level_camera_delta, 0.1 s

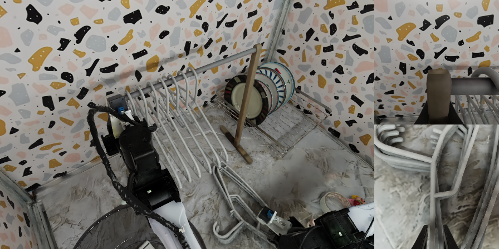R 271 812 229, -37 88 31, 60 -3 80, 19. L -172 454 409, -50 1 86, 86 1 50, 17. Camera 870, 1 77 64, 100 -1 0

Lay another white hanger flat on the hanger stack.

R480433528484500525501 L500500500500500500483
